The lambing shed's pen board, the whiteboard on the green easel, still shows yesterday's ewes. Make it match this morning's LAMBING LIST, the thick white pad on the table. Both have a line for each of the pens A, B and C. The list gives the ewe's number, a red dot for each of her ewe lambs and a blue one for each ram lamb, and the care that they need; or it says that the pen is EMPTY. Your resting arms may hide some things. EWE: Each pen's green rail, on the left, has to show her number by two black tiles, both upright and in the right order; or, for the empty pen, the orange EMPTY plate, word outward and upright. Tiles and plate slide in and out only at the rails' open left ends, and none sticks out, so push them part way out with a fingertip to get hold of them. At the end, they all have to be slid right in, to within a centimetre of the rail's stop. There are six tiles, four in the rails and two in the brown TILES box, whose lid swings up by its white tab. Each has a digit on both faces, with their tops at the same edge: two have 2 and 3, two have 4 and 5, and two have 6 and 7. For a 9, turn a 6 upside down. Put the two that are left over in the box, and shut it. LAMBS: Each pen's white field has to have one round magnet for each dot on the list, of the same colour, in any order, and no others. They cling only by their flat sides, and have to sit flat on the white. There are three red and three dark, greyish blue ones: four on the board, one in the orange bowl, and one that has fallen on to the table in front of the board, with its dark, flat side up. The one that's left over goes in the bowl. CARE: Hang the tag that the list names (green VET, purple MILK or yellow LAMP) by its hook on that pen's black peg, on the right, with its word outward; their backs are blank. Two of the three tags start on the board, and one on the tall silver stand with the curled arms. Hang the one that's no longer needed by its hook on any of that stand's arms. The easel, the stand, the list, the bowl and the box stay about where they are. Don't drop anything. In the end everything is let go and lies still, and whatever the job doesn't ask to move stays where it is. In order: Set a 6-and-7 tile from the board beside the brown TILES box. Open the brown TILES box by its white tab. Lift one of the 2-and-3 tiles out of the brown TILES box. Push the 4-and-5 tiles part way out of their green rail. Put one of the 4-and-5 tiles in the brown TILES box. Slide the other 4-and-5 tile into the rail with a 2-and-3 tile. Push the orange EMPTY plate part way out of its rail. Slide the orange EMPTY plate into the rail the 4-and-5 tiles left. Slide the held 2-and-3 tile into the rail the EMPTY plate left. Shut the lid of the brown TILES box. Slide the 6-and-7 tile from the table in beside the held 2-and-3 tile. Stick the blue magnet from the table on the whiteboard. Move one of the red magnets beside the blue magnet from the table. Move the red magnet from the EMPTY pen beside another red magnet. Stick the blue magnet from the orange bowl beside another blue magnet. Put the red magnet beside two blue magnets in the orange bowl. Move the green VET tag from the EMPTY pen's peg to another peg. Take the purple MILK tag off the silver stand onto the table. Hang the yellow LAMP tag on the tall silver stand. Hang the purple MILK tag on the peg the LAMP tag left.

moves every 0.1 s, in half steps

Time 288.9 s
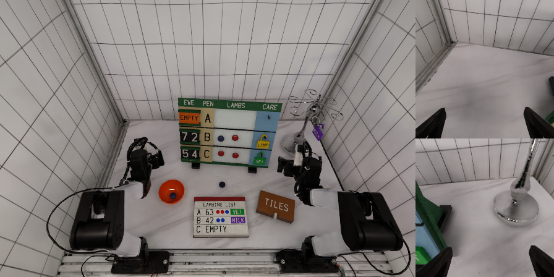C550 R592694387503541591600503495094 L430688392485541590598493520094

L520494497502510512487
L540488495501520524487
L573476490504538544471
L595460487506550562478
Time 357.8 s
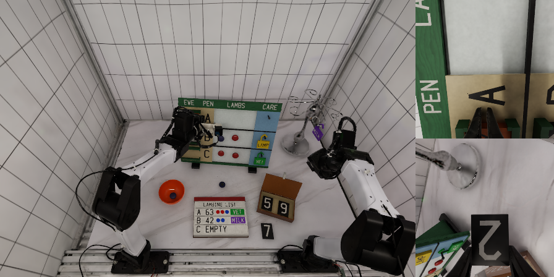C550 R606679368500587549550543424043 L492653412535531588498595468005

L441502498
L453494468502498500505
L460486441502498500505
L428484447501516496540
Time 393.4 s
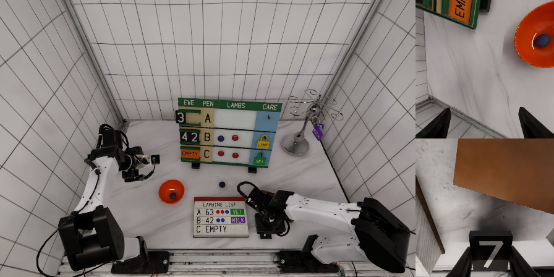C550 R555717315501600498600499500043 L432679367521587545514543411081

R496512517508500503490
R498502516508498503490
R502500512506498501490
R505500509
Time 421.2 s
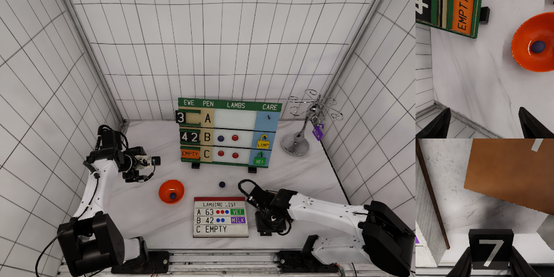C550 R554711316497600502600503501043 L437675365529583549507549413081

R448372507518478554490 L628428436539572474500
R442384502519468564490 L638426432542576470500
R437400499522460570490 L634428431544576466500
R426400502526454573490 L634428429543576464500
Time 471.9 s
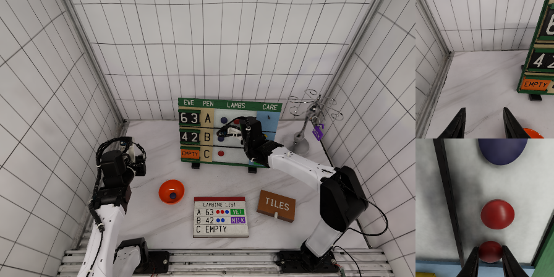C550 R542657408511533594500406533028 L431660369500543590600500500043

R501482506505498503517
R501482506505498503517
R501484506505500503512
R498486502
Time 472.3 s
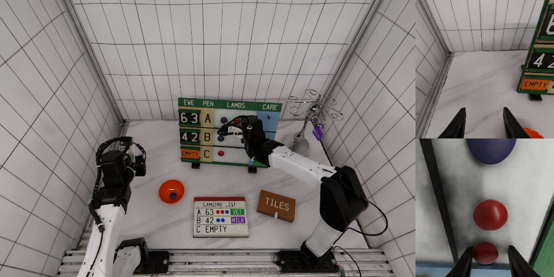C550 R542655409510532594501405532043 L431660369500543590600500500043

R498494498
hold
R496492472 L515522492487506506500
R495484446 L528542484471512512500
R536486412495502511500 L550574469448524519500
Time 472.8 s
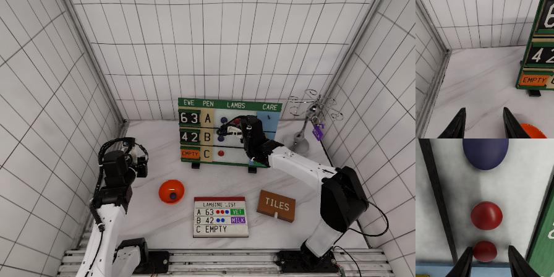C550 R541654407509531595501405531043 L434664368502548587600502496043

R579492382491502521500 L563594457431532526500
R628506377487506534500 L568602448419536529496
R652522388484508545500 L566610436413538530500
R655544396481508549500 L563612427409540527500
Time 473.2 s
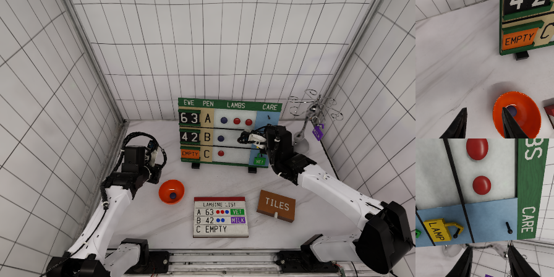C550 R562650389508533594518407531043 L447679363511578561596508472040

R643564397479504549500 L559610419411540524500
R618568403480502547500 L553608428418534521500
R596566408482500545500 L549610433426530518500
R559558429485496538500 L528590454449518513500
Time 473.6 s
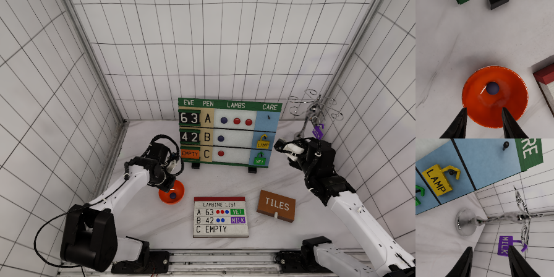C550 R586654375508537592541414531043 L457698354510597523588502453040

R533554445486494530500 L511566474473508508500
R503548465487490522500 L500530488490502503500
R491544477486490514500 L499516490
R486538484487492510500 L498510488492502501500
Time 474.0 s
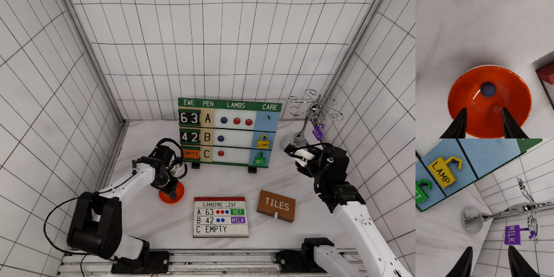C550 R590657372503539592548419533043 L458703354510598518587501451040

R490534485489496508500 L498510486492502503500
R494532487491498505500 L496510484492502503500
R496530486491500505500 L496510484492500503500
R496526488492500503500 L496510484492500503500
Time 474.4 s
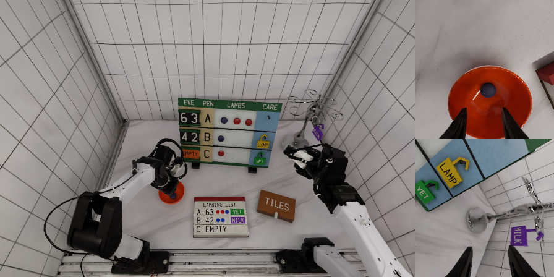C550 R589659371501542591549421536043 L458703354509598518587501451040

R499514490 L498508484492500503500
R499506496 L498506486492500501500
L496504488
L497502494
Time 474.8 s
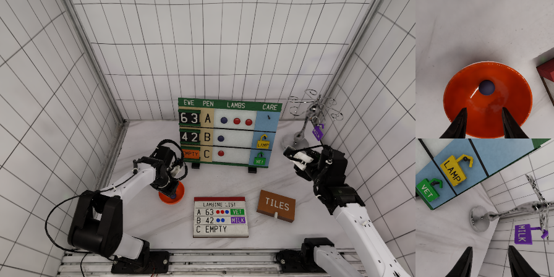C550 R589661370501543590550422537043 L458704352509599515587500450040

hold
hold
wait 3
L505516503
L508532503
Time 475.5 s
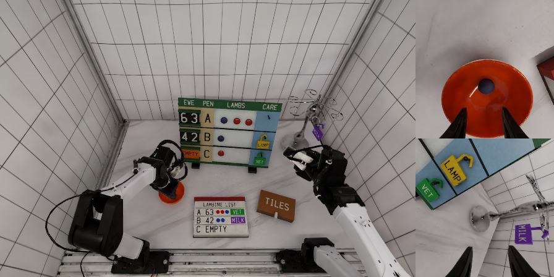C550 R589661370501543590550422537043 L458704352508599514587500450040

L509546507
L510548513
L513540522508500499500
L513536524510500499500
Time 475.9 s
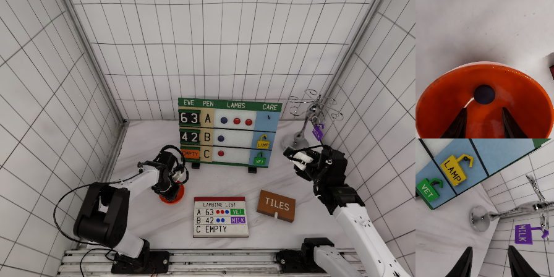C550 R589661370501543590550422537043 L458713351508599511586499450040

L511530523510498499500
L509528519510498497500
L506518517508498497500
L506508515508498499500
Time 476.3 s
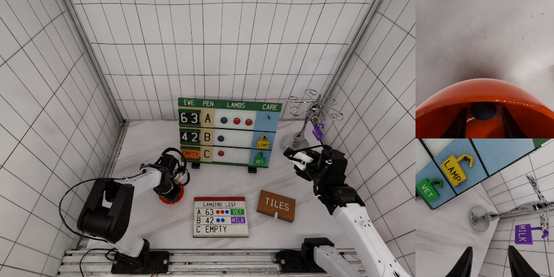C550 R589661370501543590550422537043 L459717352508599512586499449040

L504502514506498499500
L503502510
L503502508
L503502506
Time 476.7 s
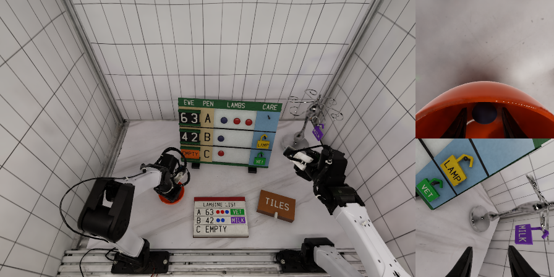C550 R589661370501543590550422537043 L459717353508599513586499449040

L503500506
hold
hold
hold
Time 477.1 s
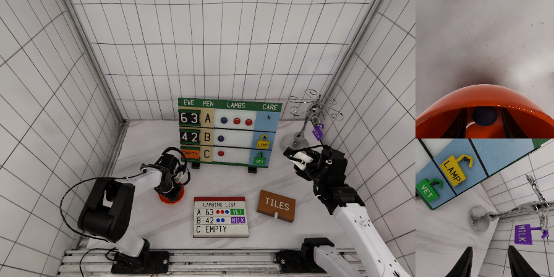C550 R589661370500543590550422537043 L459717353508599515587500450040

hold
hold
hold
L500500498500500500481
L500500498500500500481
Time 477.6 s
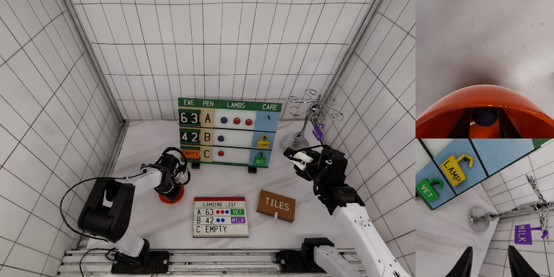C550 R589661370500543590550422537043 L459717353508599515587500450032

L500500498500500500489
L500500500500500500494
L500500498500500500494
L500500498500500500494
L500478498500500500504
L500456498
L500420498
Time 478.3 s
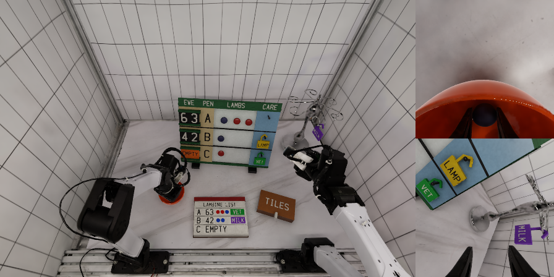C550 R589661370500543590550422537043 L459717352508599513587500450027

L501386506
L536372529524508497500
L566380537538514499500
L602402549555520501500
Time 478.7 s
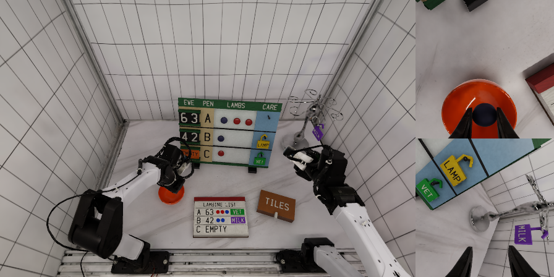C550 R589661370500543590550422537043 L464701356510597523584504446027

L616412569567520501500
L628412593582514497500
L634404611592508491500
L639400618597500487500
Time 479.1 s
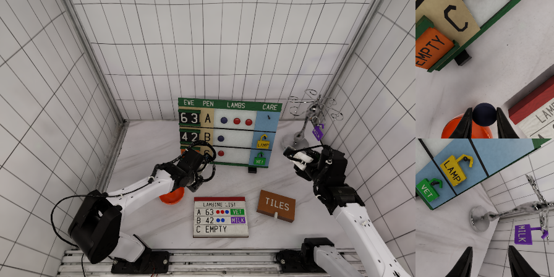C550 R589661370500543590550422537043 L484693362514586549574523437027

L640402620599494484500
L639398618598488480500
L639388616599486474500
L631380615597484468500
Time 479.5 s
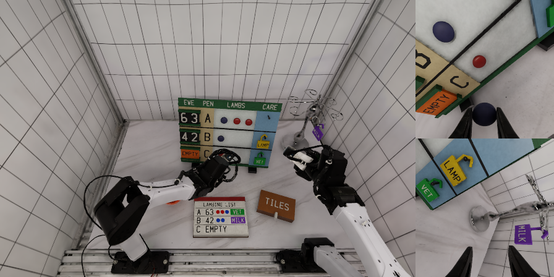C550 R589661370500543590550422537043 L507689374518560578573544448027

L627366616594482465500
L598376614578482465500
L569390608562484467500
L535414590543488474500
